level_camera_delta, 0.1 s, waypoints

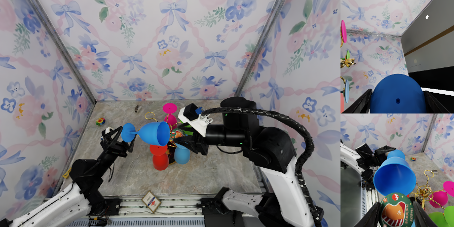R 25 400 245, -86 42 28, 31 -1 95, 48. L -177 492 308, 62 -47 63, -46 -86 -19, 74. Camera 879, -1 77 64, 100 1 0

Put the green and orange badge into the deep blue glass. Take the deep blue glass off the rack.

R498502502500500500488 L500500500499500501487
